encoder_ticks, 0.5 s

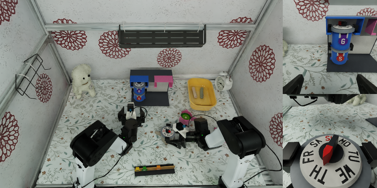R joints 11 109 28 36 -61 -34, 284 -97 41, 19 92 -34, 97 -22 -5, 68. L joints -40 112 37 66 -39 -4, 408 106 129, 99 -1 -11, -1 -100 0, 87. Camera -124 62 897, 64 -1 -77, -2 -100 0
2174,3294,2362,2463,1356,1658,68,1598,3322,2471,2803,1603,2004,87

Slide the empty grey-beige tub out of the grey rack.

2171,3386,2382,2504,1279,1578,27,1598,3322,2471,2803,1603,2004,88
